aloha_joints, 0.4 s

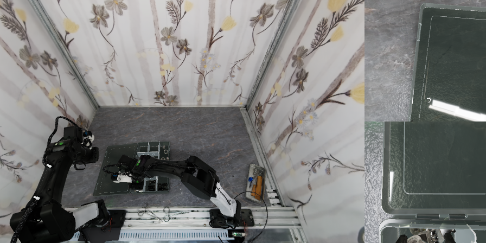R joints 70 123 97 -44 -9 -20, 144 171 59, -2 37 -93, 100 3 -1, 30. L joints 16 67 59 -64 3 5, 238 365 162, 32 5 -95, 16 -99 0, 20. Camera -130 -74 887, 64 0 -77, -1 -100 0
[0.282, 1.166, 1.034, -1.109, 0.054, 0.082, 0.22, 1.216, 2.150, 1.700, -0.760, -0.151, -0.356, 0.32]

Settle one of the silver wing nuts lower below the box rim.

[0.282, 1.166, 1.034, -1.109, 0.054, 0.082, 0.21, 1.217, 2.162, 1.671, -0.700, -0.149, -0.351, 0.33]
